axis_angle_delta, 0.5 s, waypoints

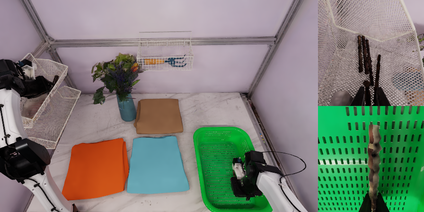R 152 -334 22, 3 0 -100, 0 -100 0, 5. L 501 495 315, 78 -12 -61, 13 -93 35, 16. Camera -51 -23 807, 66 4 -75, 2 -100 -3

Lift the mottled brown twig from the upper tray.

right gripper: 0.0
left position: -0.4 0.0 -0.7; rotation: -0.55 0.79 0.27 2.3; gripper: 1.6
